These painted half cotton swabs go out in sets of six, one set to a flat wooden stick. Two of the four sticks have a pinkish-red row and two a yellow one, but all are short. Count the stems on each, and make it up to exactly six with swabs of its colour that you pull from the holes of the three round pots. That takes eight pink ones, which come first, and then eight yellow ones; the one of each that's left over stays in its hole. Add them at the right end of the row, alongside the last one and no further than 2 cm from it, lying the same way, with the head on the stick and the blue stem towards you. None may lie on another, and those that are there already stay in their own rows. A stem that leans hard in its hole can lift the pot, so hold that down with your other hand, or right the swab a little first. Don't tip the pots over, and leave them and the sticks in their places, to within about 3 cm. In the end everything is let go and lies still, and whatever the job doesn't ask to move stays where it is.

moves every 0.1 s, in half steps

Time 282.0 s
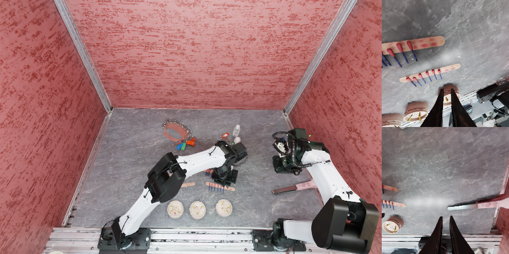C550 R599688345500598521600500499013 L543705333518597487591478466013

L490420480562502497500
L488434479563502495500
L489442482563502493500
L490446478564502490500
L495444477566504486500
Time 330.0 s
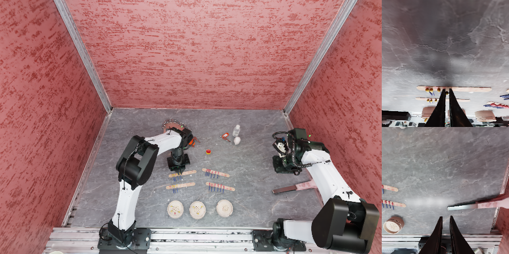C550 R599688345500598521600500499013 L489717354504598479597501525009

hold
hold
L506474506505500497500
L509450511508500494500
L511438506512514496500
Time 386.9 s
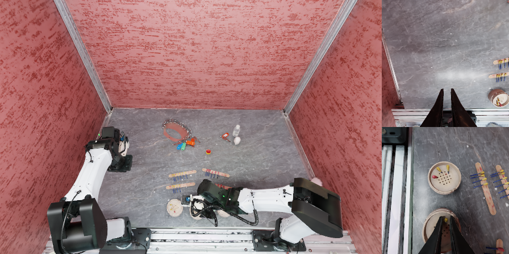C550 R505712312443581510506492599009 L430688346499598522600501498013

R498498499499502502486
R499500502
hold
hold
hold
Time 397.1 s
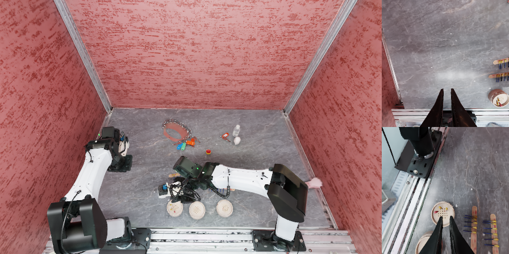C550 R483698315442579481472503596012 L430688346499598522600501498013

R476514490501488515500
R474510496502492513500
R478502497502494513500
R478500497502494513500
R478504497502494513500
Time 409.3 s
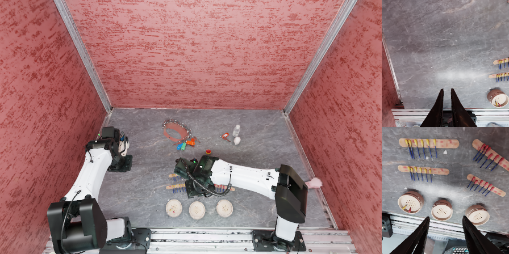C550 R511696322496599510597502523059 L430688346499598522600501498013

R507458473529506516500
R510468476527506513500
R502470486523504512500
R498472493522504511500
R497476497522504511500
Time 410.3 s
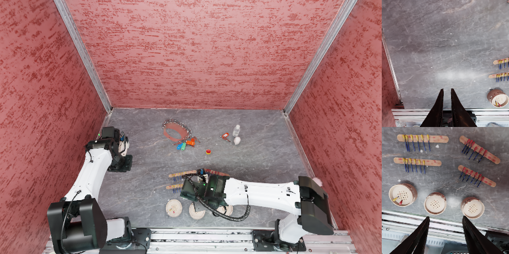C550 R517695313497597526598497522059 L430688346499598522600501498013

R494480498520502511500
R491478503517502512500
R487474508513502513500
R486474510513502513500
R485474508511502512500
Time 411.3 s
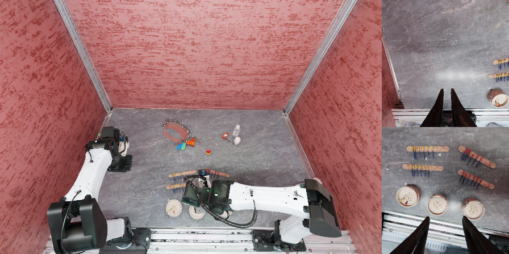C550 R517693313493594534598500521059 L430688346499598522600501498013

hold
hold
hold
hold
hold
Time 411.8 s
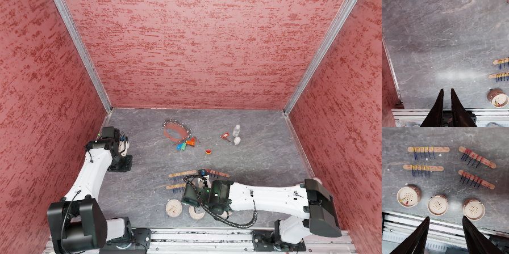C550 R517693313492594534598500521059 L430688346499598522600501498013

hold
hold
hold
hold
hold
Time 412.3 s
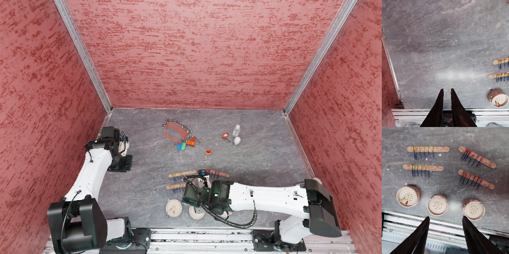C550 R517693313493594534598500521059 L430688346499598522600501498013

hold
hold
hold
hold
hold
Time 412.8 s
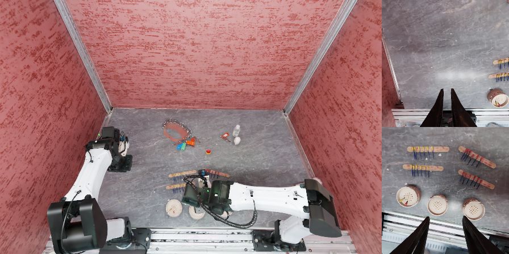C550 R517693313493594534598500521059 L430688346499598522600501498013

done
